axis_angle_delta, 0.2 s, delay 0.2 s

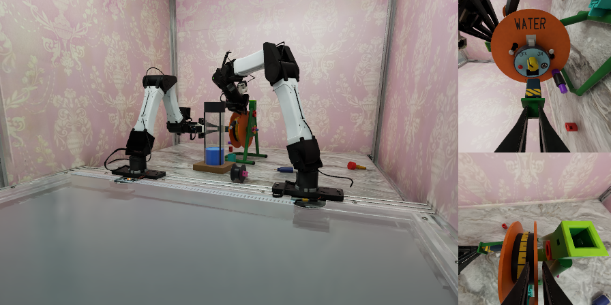R 369 11 225, 78 -13 -61, -13 -99 4, 19. L 428 161 140, 24 -97 -3, -6 2 -100, 15. Camera -796 -343 273, 92 33 -19, 34 -94 0

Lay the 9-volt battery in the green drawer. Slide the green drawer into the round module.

right position: 0.1 0.0 0.2; rotation: 0.60 -0.79 -0.12 0.4; gripper: 1.6
left position: 0.0 0.0 0.0; gripper: 0.0
